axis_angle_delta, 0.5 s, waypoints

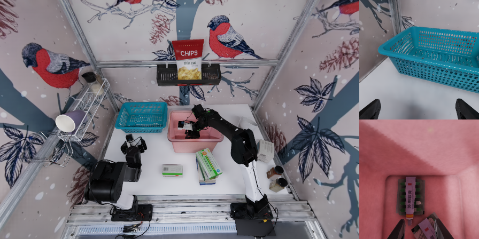R 413 12 100, 2 56 -83, 100 -2 1, 33. L 364 343 119, 93 30 -20, 31 -95 2, 87. Camera -122 61 886, 65 0 -76, -1 -100 0

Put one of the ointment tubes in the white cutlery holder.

right position: -1.5 0.8 -2.1; rotation: -0.03 0.80 0.60 3.8; gripper: 3.3
left position: 0.0 0.0 0.0
